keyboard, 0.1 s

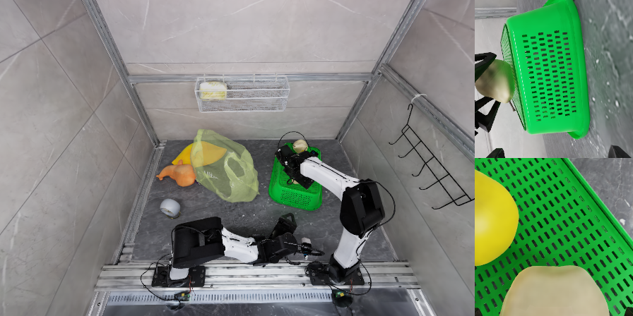R 300 747 512, 48 78 40, 65 -1 -76, 90. L 205 778 304, 51 37 78, -22 93 -30, 68. Camera 883, 0 77 64, 100 0 0

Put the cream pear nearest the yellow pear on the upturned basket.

R> a3 r11 s3
